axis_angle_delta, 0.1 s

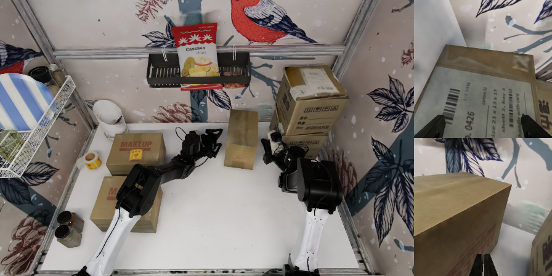R 525 -303 120, 91 40 -9, 41 -91 10, 0. L 572 -115 99, 67 -73 -15, 17 -6 98, 76. Camera -116 -43 909, 65 -2 -76, -4 -100 -1

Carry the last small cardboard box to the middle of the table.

right position: 0.3 -0.1 -1.1; rotation: 0.46 0.64 -0.61 1.9
left position: 0.1 -0.2 0.9; rotation: -0.51 -0.67 0.54 2.0; gripper: 7.6
